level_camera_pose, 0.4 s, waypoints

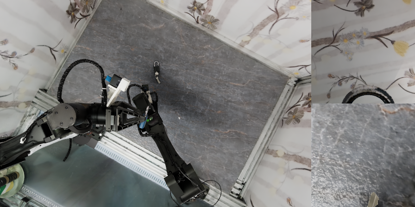R -46 892 47, -15 92 36, 99 12 11, 17. L -34 489 -14, 100 -4 -7, -5 -97 -24, 37. Camera 920, 1 100 5, 100 -1 0
R488723262485592536599512511017 L492622247600496493495403476037

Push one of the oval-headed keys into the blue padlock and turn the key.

R488701258465580549594534511000 L492622247600496494495402478025
